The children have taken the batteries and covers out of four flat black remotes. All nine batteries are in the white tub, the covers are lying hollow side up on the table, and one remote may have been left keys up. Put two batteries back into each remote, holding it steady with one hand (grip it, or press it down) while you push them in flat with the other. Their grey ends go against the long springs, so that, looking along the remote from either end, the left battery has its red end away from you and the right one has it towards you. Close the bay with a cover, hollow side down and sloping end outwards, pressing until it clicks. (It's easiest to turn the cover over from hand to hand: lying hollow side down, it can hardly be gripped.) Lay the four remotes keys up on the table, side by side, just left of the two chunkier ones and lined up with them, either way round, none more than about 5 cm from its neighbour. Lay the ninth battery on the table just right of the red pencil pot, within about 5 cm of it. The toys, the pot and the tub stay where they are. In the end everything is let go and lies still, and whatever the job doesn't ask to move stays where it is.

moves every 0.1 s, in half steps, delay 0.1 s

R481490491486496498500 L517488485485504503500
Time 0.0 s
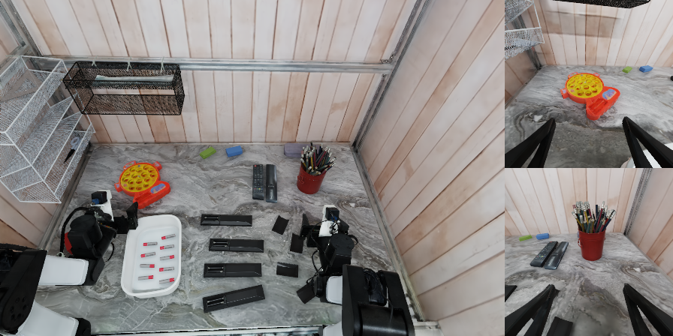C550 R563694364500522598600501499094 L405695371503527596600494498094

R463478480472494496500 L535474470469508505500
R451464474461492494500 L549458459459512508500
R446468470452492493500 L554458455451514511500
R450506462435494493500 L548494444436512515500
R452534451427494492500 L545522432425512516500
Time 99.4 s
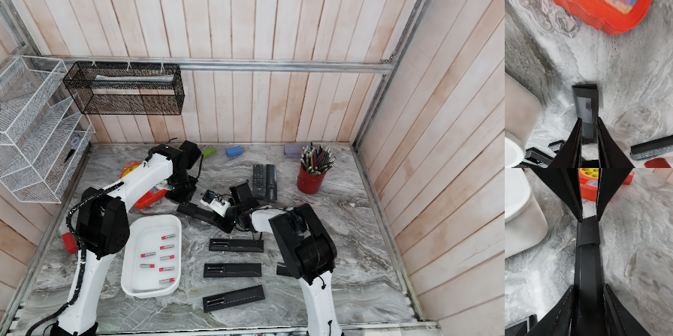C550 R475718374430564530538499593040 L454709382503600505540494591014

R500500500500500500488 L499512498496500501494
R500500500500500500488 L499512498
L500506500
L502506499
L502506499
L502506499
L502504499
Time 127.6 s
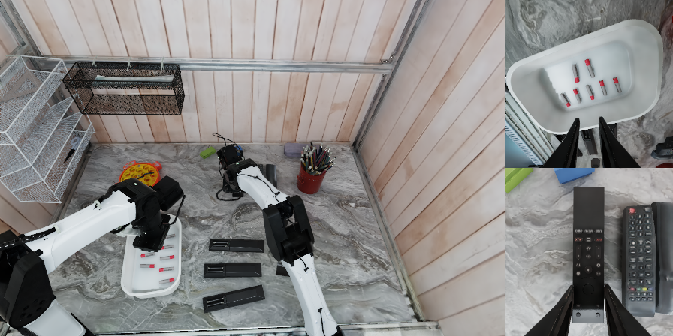C550 R498714403500589546600500499041 L441694336493600501515500599027

R506516498
R506506501
R506498501
R504498502
R504498502
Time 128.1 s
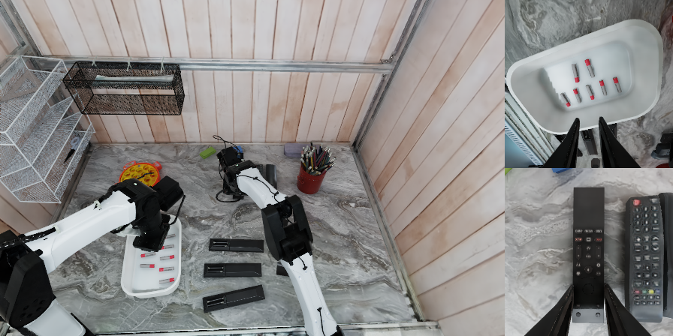C550 R499717403501590544600499498041 L441694336493600501515500599027

hold
hold
hold
hold
R500498500500500500514
R500498500500500500514
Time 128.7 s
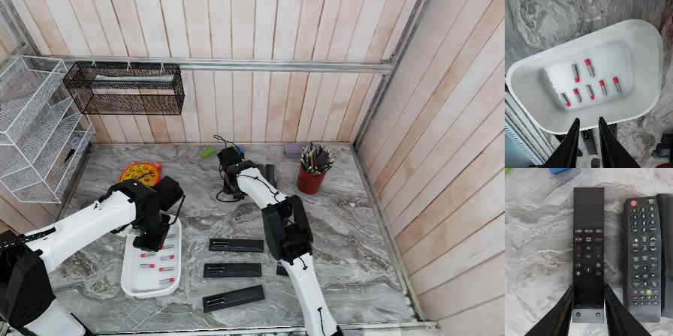C550 R499717403502590544600499498041 L441694336493600501515500599027

R499498498500500500511
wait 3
R499472486
R498444474
R499446476
R503430473
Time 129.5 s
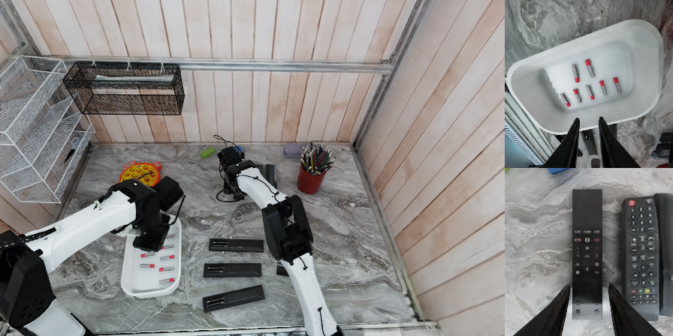C550 R500716403503590544600499497053 L441694336493600501515500599027

R501424472
R500432470
R499440471
R495452474
R497460475
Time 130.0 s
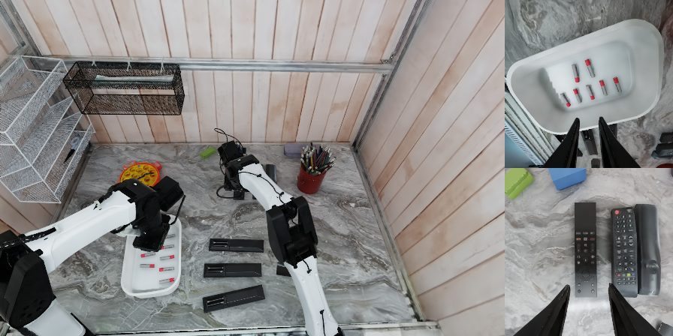C550 R500708401502589545600499496053 L441694336493600501515501599027

R500458460497486500506
R505450446496472501506
R507454435494458502500
R502458442496448505500
R498474447498442507500
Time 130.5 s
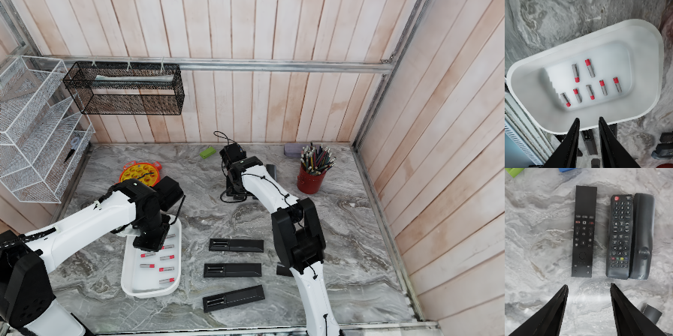C550 R502705392500591541600497506059 L441694336493600501515501599027

R500486450496438508500
R502492452497438510500
R498488450500436510500
R495484446501434512500
R494482448505434514500
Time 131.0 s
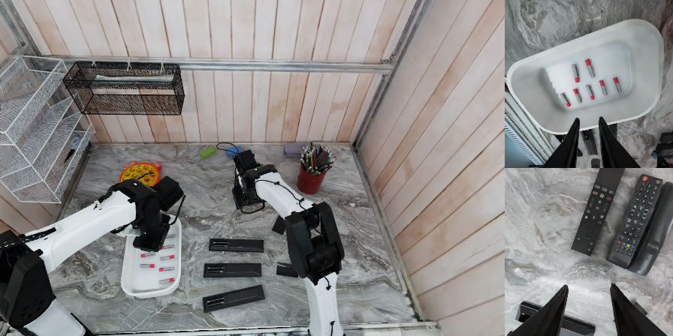C550 R506706382487593533593500536059 L441694336493600501515501599027

R494482448506434515500
R494486445506434515500
R494488445507434517500
R493488443507434517500
R493488440509434518500
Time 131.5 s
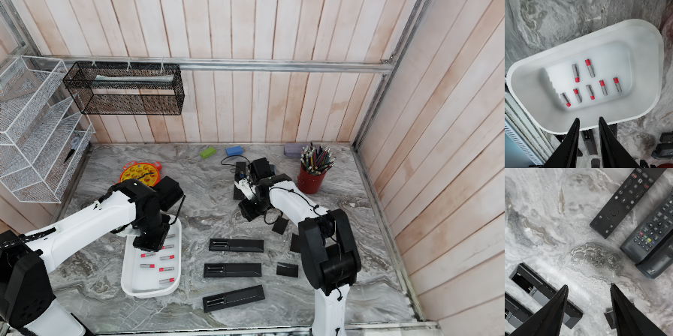C550 R509708372471592525574505568059 L441694336493600501515501599027

R493488440510434520500
R494488438511434522500
R494488435512434523500
R494490435513434525500
R493488433515434527500
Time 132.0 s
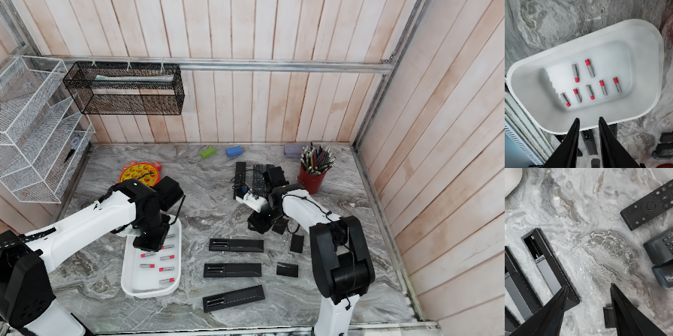C550 R512709363458589518550506586059 L441694336493600501515501599027

R493488436515438527500
R491488440513444525500
R487486445511452524500
R485484456508464521500
R486484458505468521500
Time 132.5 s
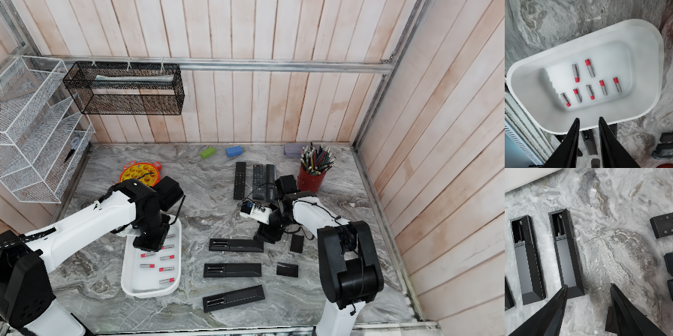C550 R514710356446584510522502598059 L441694336493600501515501599027

R488484459504472519500
R489486458503474518500
R491488454501474519500
R490488453501474519500
R491488454500476517500
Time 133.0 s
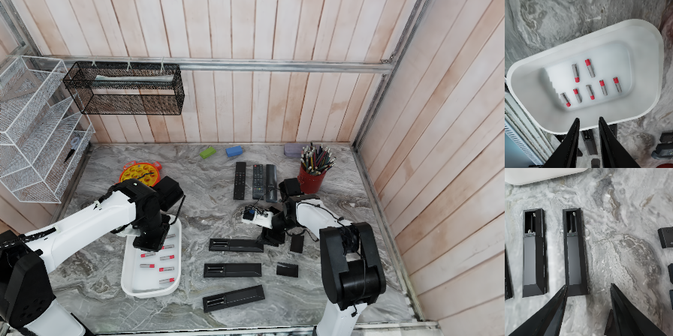C550 R515710353442581508511498599059 L441694336493600501515501599027

R489486458497482517500
R487484462495486514500
R487484465492490513500
R488486467492492513500
R488486467492492513500
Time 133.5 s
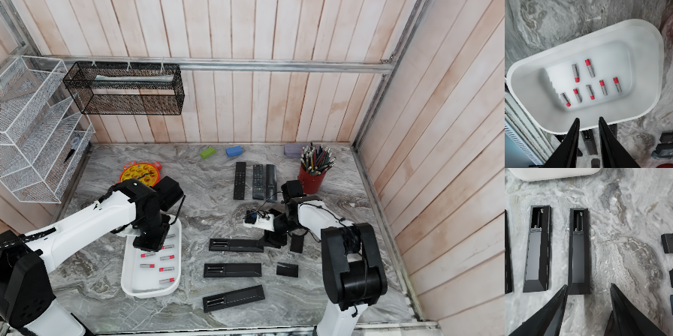C550 R515710352440580506505496600059 L441694336493600501515501599027

R488486467491494512500
R490488473493494510500
R491490482493496508500
R494496489496498505500
R498500494
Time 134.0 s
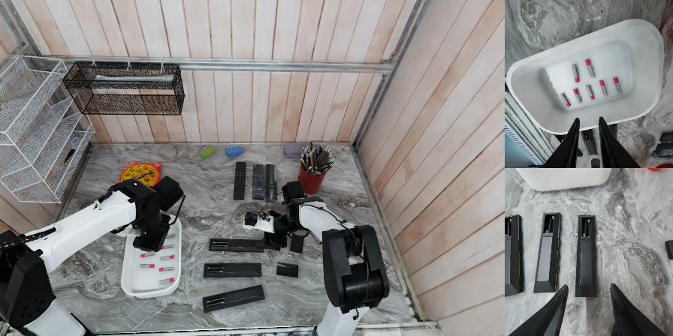C550 R513708348436577502502499600059 L441694336493600501515501599027

hold
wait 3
R502516503
R504530502
R506540501
R504532505
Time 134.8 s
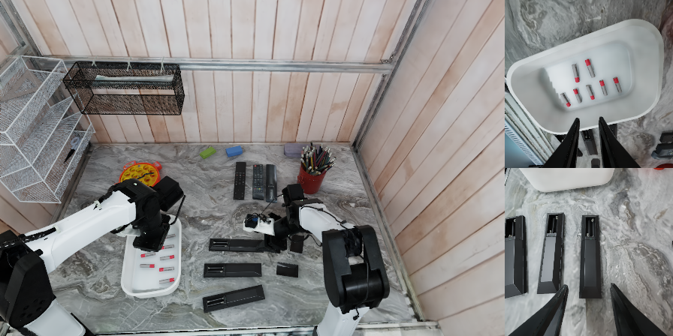C550 R514710347435576502502500600059 L441694336493600501515501599027

R502534509
R500536507
R501540504
R501540504
R501534504
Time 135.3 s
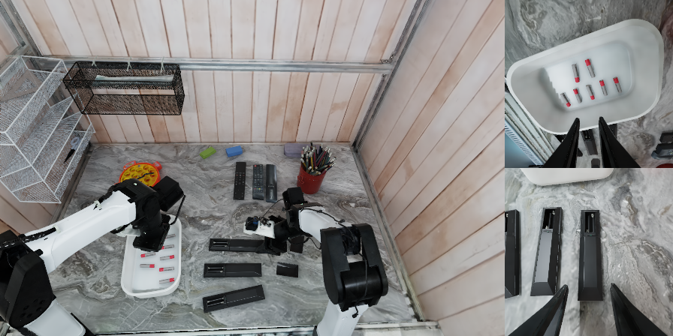C550 R514713347435576502502499600059 L441694336493600501515501599027

R501534504
R501534504
R501532504
R501528504
R501522502
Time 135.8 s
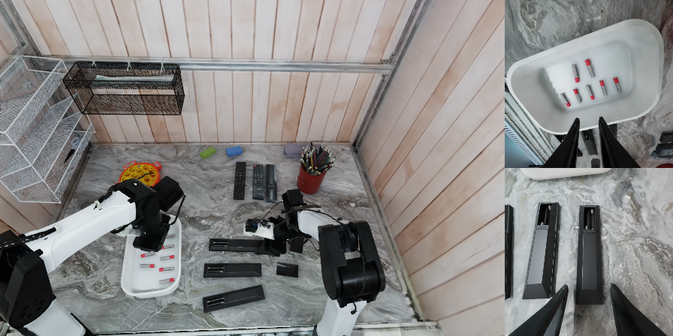C550 R514716348435576503502498600059 L441694336493600501515501599027

R501520502
R503520500
R503520500
R502518499
R500510500
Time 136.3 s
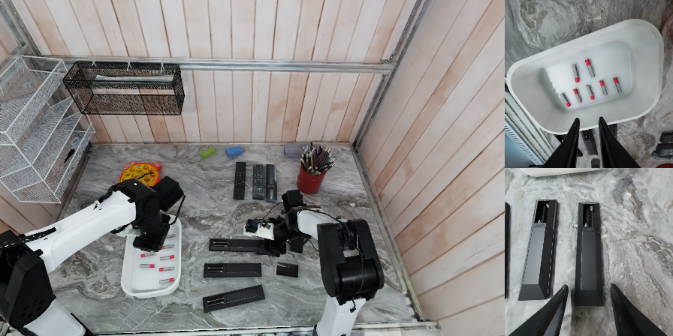C550 R514718348435576502502499600059 L441694336493600501515501599027

R500504500
hold
hold
hold
R500500500499500498469
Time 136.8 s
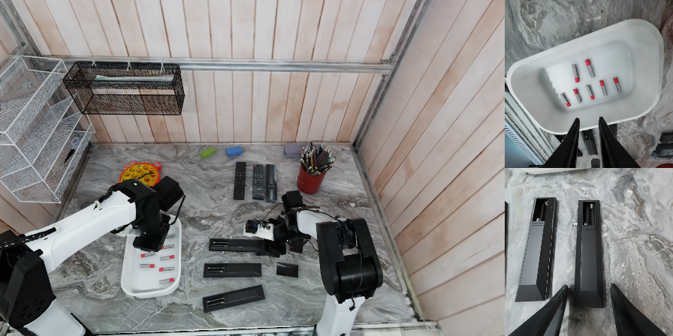C550 R514718348435576502502499600059 L441694336493600501515501599027

R500502500499500498469
R500500500499500498482
R500500500499500498488
R501500502499500498488
R501500502499500498488
R502478503
R501458502
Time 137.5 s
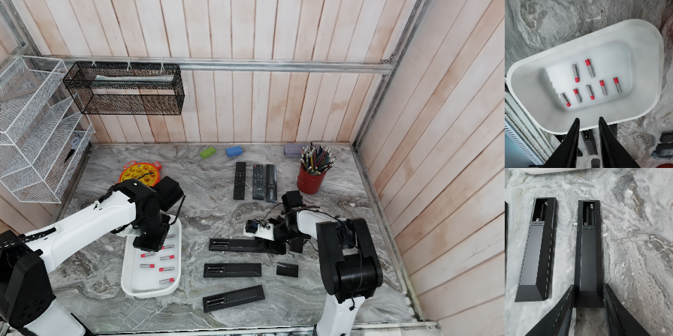C550 R514718348435576502502499600040 L441694336493600501515501599027

R501444502
R500434503
R482434506506514501490
R464438509506528498490
R450456510504542499490
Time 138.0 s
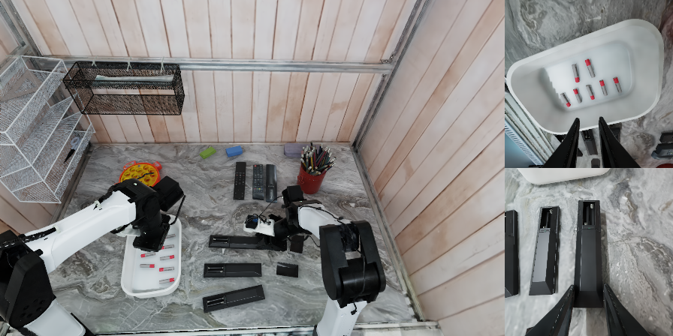C550 R513712348437577502505501600040 L441694336493600501515501599027

R442474513504552499490
R447486522504560502490
R449486535508566504490
R452488543513564508490
R456486548516558511490
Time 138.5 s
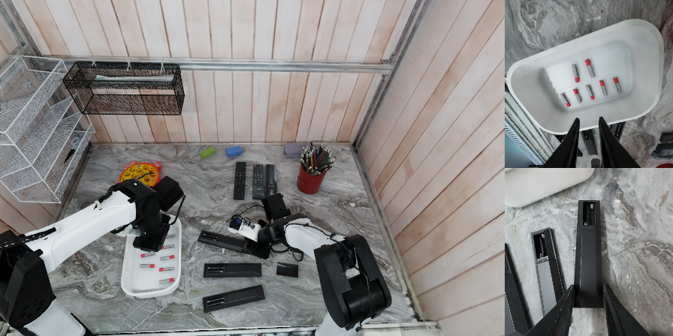C550 R502714345444581516533504594040 L441694336493600501515501599027

R464486549518550511490
R474484549518536511490
R485488541517524510490
R489492536516516508490
R491496529513510508490
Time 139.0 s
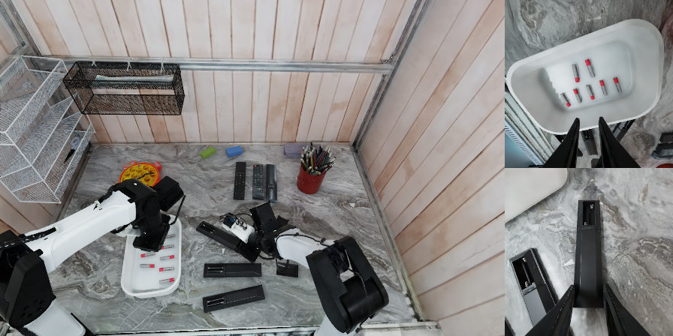C550 R499716348447580528549502587040 L441694336493600501515501599027

R491498524513508508490
R493502520512506506490
R495504516511504504490
R495502514508504504490
R497500510507504502490
